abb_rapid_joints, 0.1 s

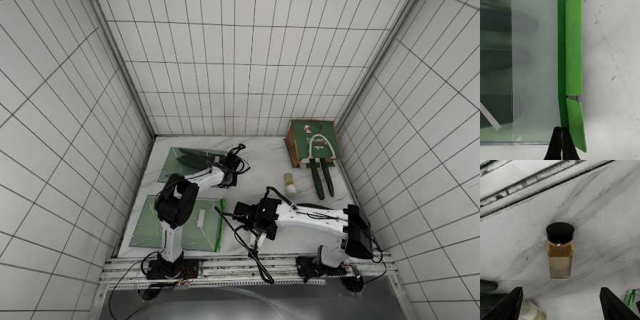R joints 70 93 73 -70 10 -90, 124 -45 108, 16 -5 -98, 34 94 1, 75. L joints -33 113 77 -31 -11 -25, 395 91 37, 42 -4 -91, -10 -99 0, 0. Camera -137 67 909, 61 -4 -79, -2 -100 3
T_ROB_R: MoveAbsJ [69.7,93.1,73.0,-69.6,9.6,-89.6], vmax, fine, tool0;
T_ROB_R: g_MoveTo 75.1;
T_ROB_L: MoveAbsJ [-32.7,112.9,76.7,-31.1,-11.3,-24.7], vmax, fine, tool0;
T_ROB_L: g_MoveTo 0.0;

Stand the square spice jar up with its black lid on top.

T_ROB_R: g_MoveTo 75.4;
T_ROB_L: MoveAbsJ [-32.6,115.6,75.4,-27.8,-11.4,-24.6], vmax, fine, tool0;
